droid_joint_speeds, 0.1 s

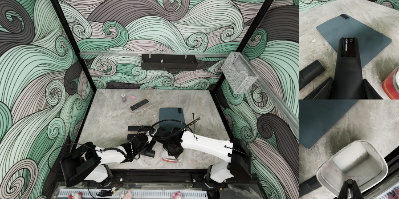R joints 62 91 68 -69 8 106, 141 -84 111, 11 -11 -99, -69 -72 0, 9. L joints -54 80 23 25 -9 -5, 232 27 90, 62 -59 -51, -69 -73 0, 44. Camera -119 64 901, 64 -1 -77, 1 -100 2

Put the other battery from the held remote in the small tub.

[-0.02, 0.03, -0.27, 0.30, 0.00, -0.01, 0.97, 0.00, 0.00, 0.00, 0.00, 0.00, 0.00, 1.00]
